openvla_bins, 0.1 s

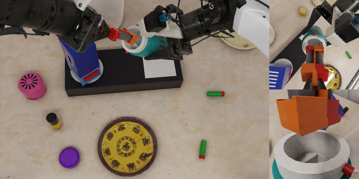R 29 -107 649, -83 24 51, -20 -97 14, 66. L -59 -107 515, 52 3 85, 70 56 -44, 6. Camera 745, 2 -42 -91

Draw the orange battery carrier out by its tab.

128 128 128 128 128 128 169 128 128 128 128 128 128 8
